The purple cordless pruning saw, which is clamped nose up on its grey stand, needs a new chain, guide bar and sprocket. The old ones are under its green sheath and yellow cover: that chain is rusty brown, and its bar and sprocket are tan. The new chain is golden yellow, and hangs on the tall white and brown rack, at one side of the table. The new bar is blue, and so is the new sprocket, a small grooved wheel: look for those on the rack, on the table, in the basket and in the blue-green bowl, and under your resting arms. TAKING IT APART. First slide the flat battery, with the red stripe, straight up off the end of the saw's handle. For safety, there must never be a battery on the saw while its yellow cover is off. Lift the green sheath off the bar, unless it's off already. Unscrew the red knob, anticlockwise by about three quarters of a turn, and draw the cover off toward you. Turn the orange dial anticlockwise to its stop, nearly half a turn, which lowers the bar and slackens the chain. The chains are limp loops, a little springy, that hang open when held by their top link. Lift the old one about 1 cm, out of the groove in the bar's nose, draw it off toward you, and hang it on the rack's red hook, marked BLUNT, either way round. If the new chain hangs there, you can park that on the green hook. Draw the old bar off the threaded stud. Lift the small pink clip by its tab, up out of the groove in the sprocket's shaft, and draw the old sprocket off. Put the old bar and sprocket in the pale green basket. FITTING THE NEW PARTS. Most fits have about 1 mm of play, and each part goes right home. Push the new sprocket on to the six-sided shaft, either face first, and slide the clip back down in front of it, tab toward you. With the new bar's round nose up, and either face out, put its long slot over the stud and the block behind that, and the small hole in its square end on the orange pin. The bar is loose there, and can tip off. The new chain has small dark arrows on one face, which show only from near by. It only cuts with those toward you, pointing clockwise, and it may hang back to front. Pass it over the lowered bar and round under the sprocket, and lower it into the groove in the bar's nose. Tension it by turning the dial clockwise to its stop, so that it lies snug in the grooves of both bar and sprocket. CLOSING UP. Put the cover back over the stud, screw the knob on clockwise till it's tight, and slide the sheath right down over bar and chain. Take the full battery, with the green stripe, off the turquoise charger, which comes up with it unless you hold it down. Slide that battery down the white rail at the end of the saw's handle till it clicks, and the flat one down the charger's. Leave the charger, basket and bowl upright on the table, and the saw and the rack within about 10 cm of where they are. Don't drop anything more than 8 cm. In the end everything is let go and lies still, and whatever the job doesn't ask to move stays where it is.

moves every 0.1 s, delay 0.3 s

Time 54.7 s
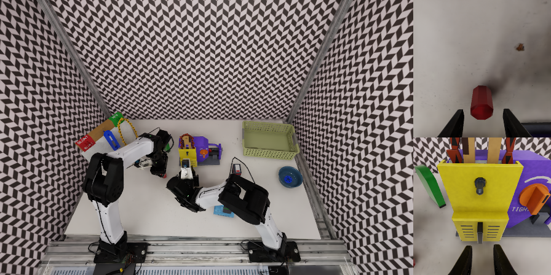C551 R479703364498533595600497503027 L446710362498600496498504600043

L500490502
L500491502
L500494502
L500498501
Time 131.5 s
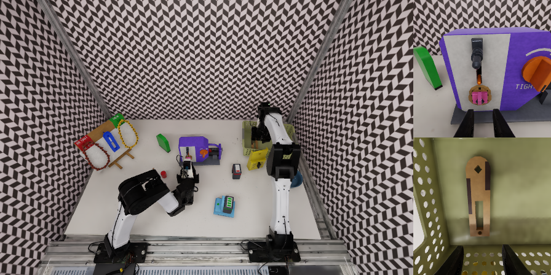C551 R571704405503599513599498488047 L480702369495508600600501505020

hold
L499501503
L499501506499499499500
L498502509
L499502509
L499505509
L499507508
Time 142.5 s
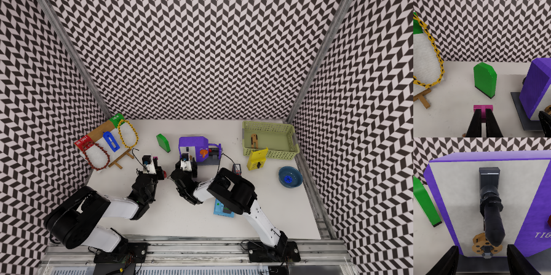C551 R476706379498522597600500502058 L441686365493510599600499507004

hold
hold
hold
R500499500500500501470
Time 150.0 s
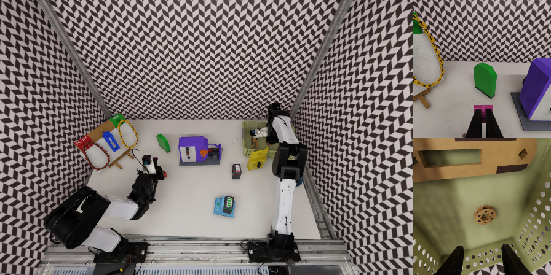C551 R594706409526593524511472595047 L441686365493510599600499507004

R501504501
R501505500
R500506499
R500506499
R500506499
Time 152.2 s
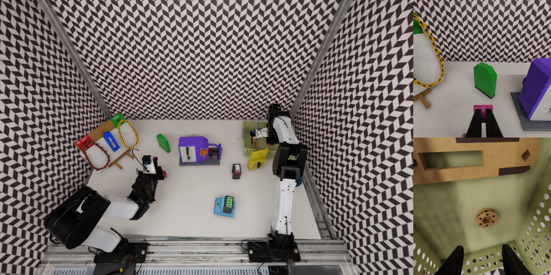C551 R595707409523595523513474596047 L441686365493510599600499507004

R499460432501491512500
R495482428496488508500
R495502430492487502500
R499511433490487497500
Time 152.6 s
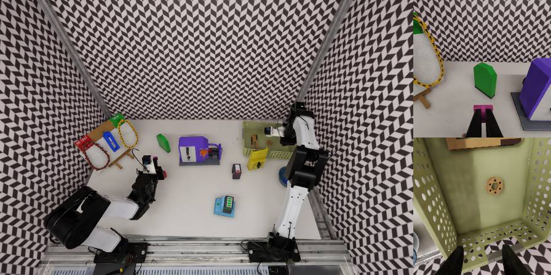C551 R604693395509596527520472594047 L441686365493510599600499507004

R505518438488487490500
R513522442486488483500
R516526456488489481500
R517528468490491481500
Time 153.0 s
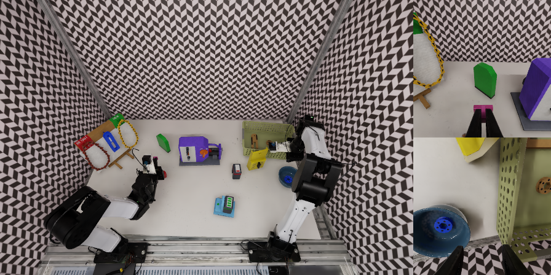C551 R602696371502599514512485598047 L441686365493510599600499507004

R515514485495494485500
R511500496500496489500
R507491503502497493500
R503491501502497495500
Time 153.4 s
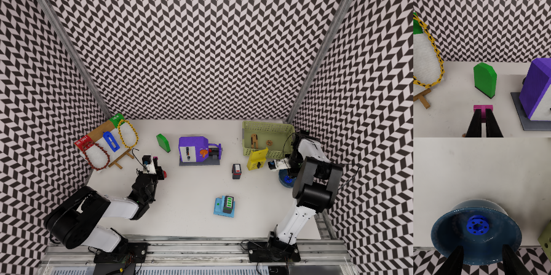C551 R606708356514599500502500600047 L441686365493510599600499507004

R500492499501497497500
R499492498501498497500
R499492498
R499493498
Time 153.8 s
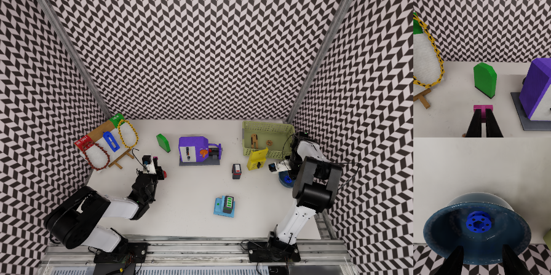C551 R608709357520598500501500600047 L441686365493510599600499507004

R500496498
R499499498
R499501498
R499501498
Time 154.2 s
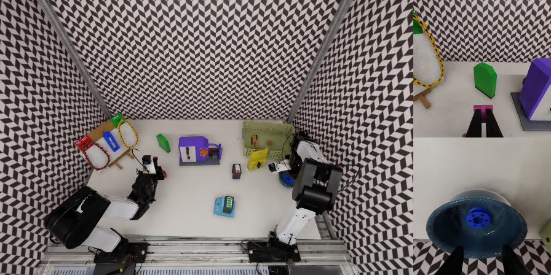C551 R608707357522597502499498600047 L441686365493510599600499507004

R499501498
hold
hold
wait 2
R499503500500506502500
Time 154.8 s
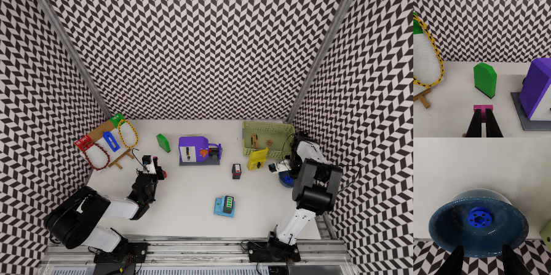C551 R608707356522597502499499600046 L441686365493510599600499507004

R499505500501513504500
R498511499503525507500
R498517500504536510500
R497524501504539511500
R499530500504538511500
R499528501503529509500
R499525502503521507500
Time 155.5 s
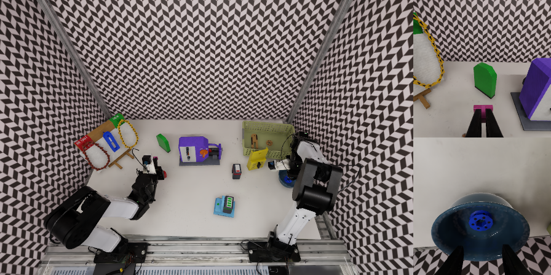C551 R607708355519598500519496598046 L441686365493510599600499507004

R499522504502514505500
R500521504502509504500
R501518504501506504500
R501515503501504504500
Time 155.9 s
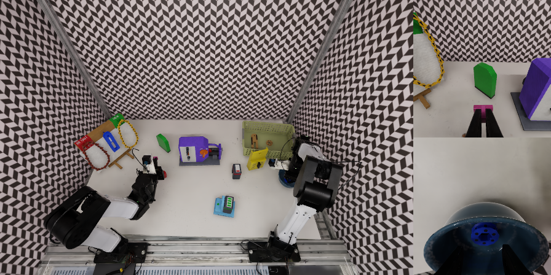C551 R606714354513599498543496590046 L441686365493510599600499507004

R501512504501504503500
R501510503501504503500
R501510502500503503500
R501510502500503503500
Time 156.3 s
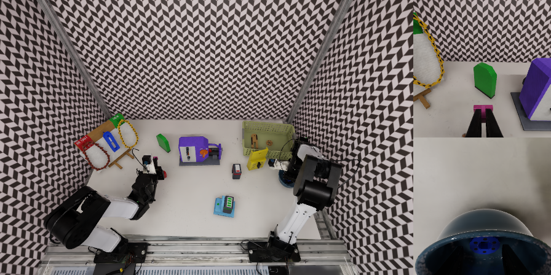C551 R606716354512599498546496589046 L441686365493510599600499507004

R501509501500503503500
R500505502
R500501502
hold
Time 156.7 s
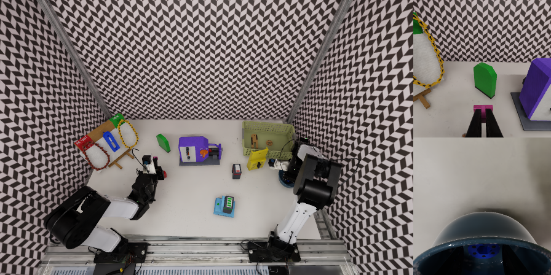C551 R606718355510599498548497588046 L441686365493510599600499507004

hold
hold
R501500500500499499481
R501500500500499499481
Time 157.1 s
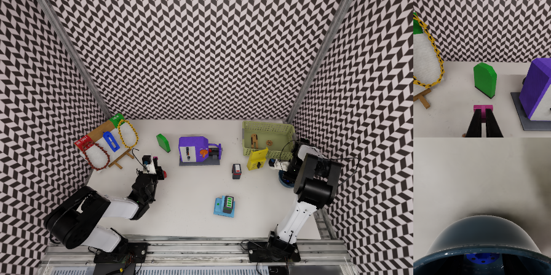C551 R606719355508600498549497587046 L441686365493510599600499507004

R501500500500499499490
R500500500500499500493
R500500500500499500493
R500500500500500500493
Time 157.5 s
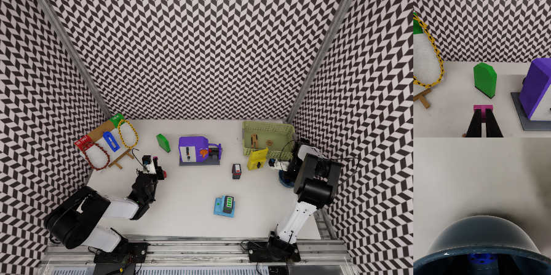C551 R606719355508600499550497587035 L441686365493510599600499507004

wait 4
R500488500
R500476500
R500462500
R500451501
R482446494509506503490
R464445485517512506490
R441452480524518511490
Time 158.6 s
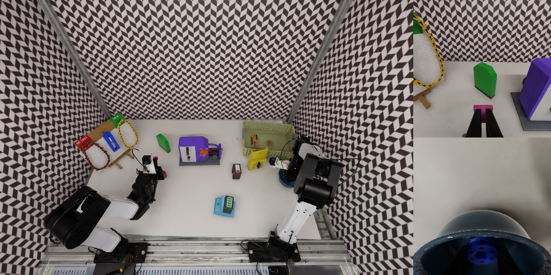C551 R606715356508600497550498587035 L441686365493510599600499507004

R428461483528521514490
R420470494531521515490
R420474503532522516490
R422474510533522516490
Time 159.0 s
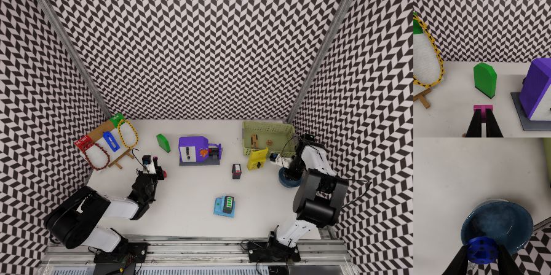C551 R596701350504599512559488580035 L441686365493510599600499507004

R423474515533523516490
R425475518532523517490
R428476521532524516490
R432476524533526517490
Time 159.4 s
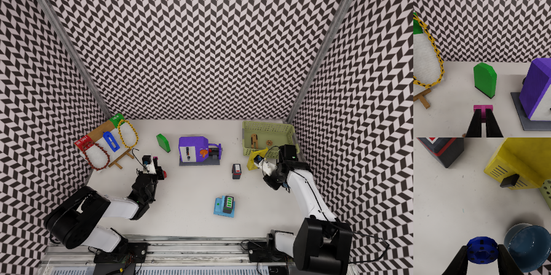C551 R573697345497594534570478568035 L441686365493510599600499507004

R433475527534527517490
R435474531535527519490
R434474534536527520490
R434476536536526522490
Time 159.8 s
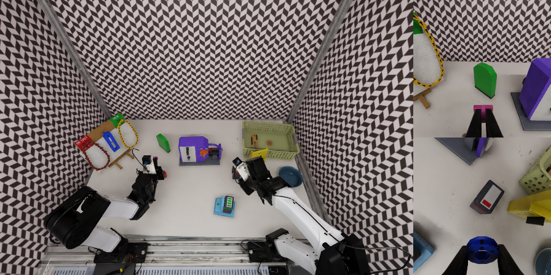C551 R542695345489581558579472554035 L441686365493510599600499507004

R432476535537524524490
R431476537538522527490
R428472538539520529490
R426473541539518532490
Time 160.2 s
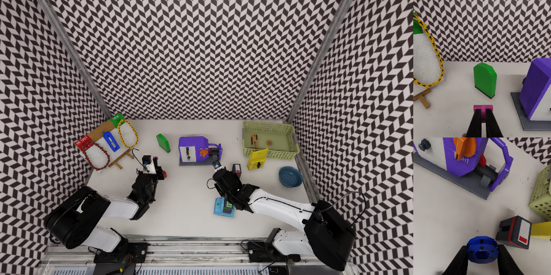C551 R521698348491567574587469539035 L441686365493510599600499507004

R427476540539517534490
R436486540536514534490
R443493538534512533490
R462485536528509528490
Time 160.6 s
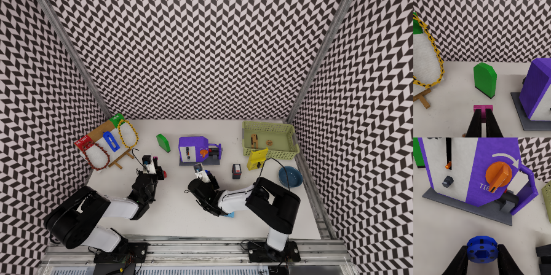C551 R496706358495542591594472519035 L441686365493510599600499507004

R477475535522507523490
R492463524515506519490
R499468515510505513490
R502477506507504509490
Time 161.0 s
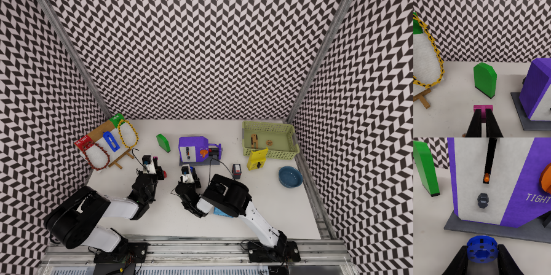C551 R480716368495521598599485508035 L441686365493510599600499507004

R501483503506503507490
R501484502505503507490
R501485502505503507490
R501488502504503506490
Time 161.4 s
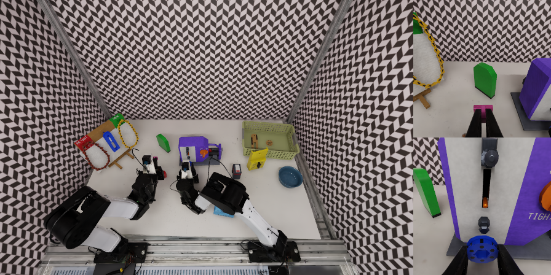C551 R477711374496511599600495504035 L441686365493510599600499507004

R500491501503502504490
R500495500
hold
hold
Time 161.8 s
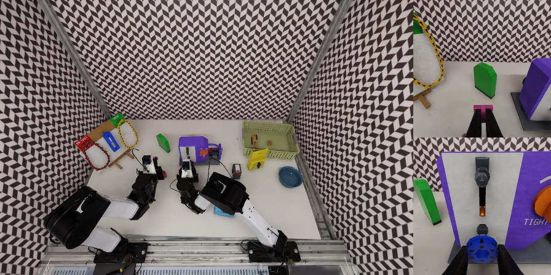C551 R477707374498508600600500502035 L441686365493510599600499507004

R499502499
R499502499
R499502500
R499502500
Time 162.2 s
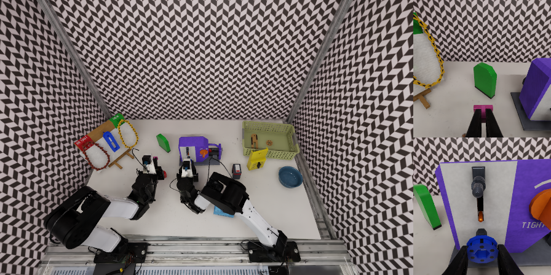C551 R478706375499506600600501501035 L441686365493510599600499507004

R499502500
R499502500
R499502499
R499502500
R499502500
R499502500
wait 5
R499500502
R499500505
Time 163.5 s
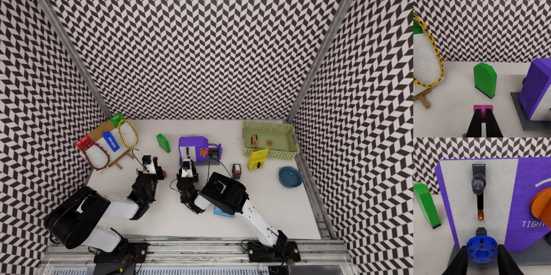C551 R478707375499507600600501501035 L441686365493510599600499507004

R500500507
R501500509
R502500510
R503501511
R504501512
R504501513
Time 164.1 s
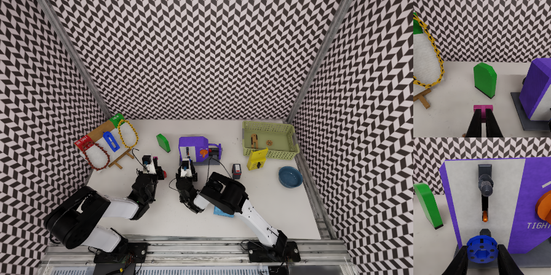C551 R476707375498507600600501502035 L441686365493510599600499507004

R500500500
R500500500
hold
R503500502
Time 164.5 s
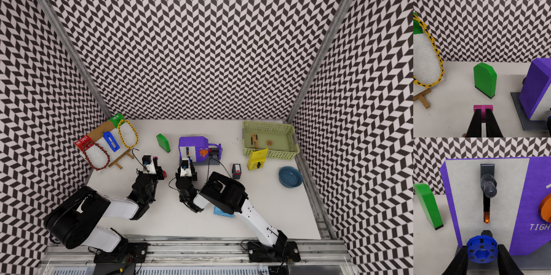C551 R476707376498507600600501502035 L441686365493510599600499507004

R504500502
R505500501
R507500500
R508500499
R508500499
R507500499
R506498499
R505497500
R504496500
R502494501
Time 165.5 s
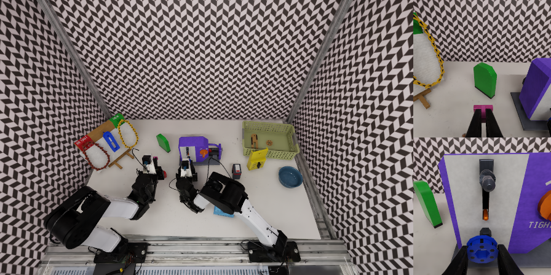C551 R476708376498507600600500502035 L441686365493510599600499507004

R502493501
R501493501
R500493501
R500493501
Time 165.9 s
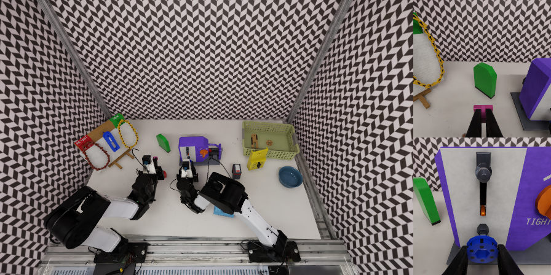C551 R477709375498508600600499502035 L441686365493510599600499507004

R499494501
R499494500
R499496500
R500498500
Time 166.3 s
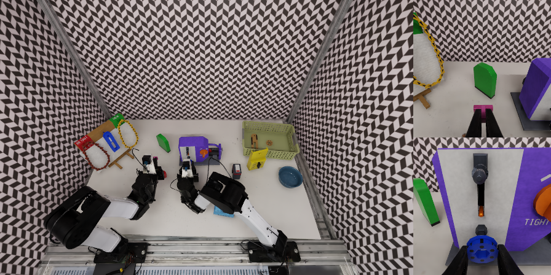C551 R478708375498507600600499502035 L441686365493510599600499507004

hold
hold
hold
R500501503500501500490
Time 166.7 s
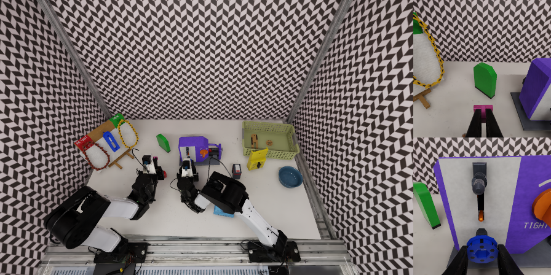C551 R478707376498507600600500502035 L441686365493510599600499507004

R500500506
R499500508
R498500511
R497501512
R498502512
R498502513
R498502513
R498502511
